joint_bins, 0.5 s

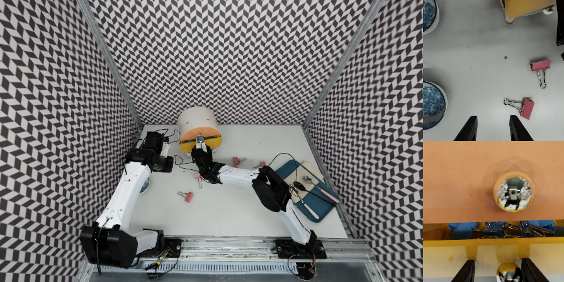R joints 55 132 97 14 41 15, 448 138 146, 94 20 -29, 20 -98 -1, 46. L joints -6 73 72 -63 -1 0, 295 278 207, 42 -3 -91, -10 -100 -1, 31. Camera -103 64 880, 63 1 -78, 1 -100 -1

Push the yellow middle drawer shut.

124 137 143 124 124 126 126 128 128 128 128 128 128 85
